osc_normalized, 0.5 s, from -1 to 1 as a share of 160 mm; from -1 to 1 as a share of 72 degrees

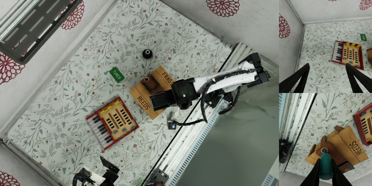R 180 -62 162, 1 1 -100, 84 55 2, 24. L 270 330 227, 76 -7 -64, -10 -100 -1, 89. Camera 219 106 985, 11 -15 -98, -81 -59 0

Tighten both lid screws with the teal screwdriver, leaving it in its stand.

[0.001, 0.002, -0.017, -0.004, 0.003, -0.064, 0.73, 0.000, 0.000, 0.000, 0.000, 0.000, 0.000, -0.92]
